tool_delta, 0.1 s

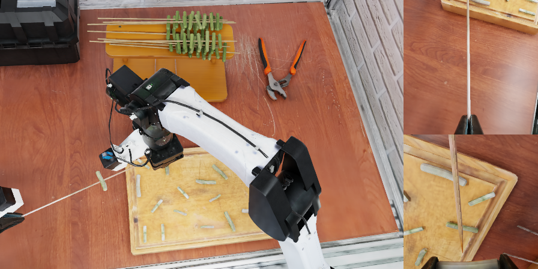R -15 772 297, 1 100 -1, -48 1 88, 53. L -280 768 149, 62 71 33, 48 0 -88, 1. Camera 872, 9 91 40, 99 -10 0

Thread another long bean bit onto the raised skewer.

R501499499500500500497 L500500500500500500499
